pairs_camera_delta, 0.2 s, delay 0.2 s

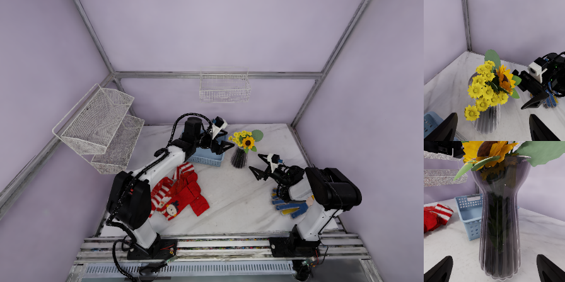R 230 109 784, -78 -49 40, 63 -59 51, 92. L 75 -8 694, 93 -4 37, 30 67 -67, 77. Camera 795, 1 -63 -77

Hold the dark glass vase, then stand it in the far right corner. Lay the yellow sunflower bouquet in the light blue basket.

R: position x=-25 y=-34 z=+28 rotation rx=+0.0 ry=+1.5 rz=+5.1 | L: position x=+41 y=-24 z=+33 rotation rx=-0.4 ry=+0.5 rz=+1.0 grip=-15
